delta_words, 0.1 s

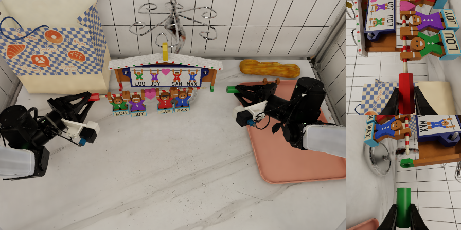R 197 568 464, -73 20 65, 0 -96 29, 19. L -233 563 429, 65 4 76, 0 100 -5, 20. Camera 714, 1 83 56, 100 -1 0

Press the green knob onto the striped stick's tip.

R right 4 up 8 away 5 tipaway 3 cw 1 close 19 L up 1 away 1 tipaway 1 close 20
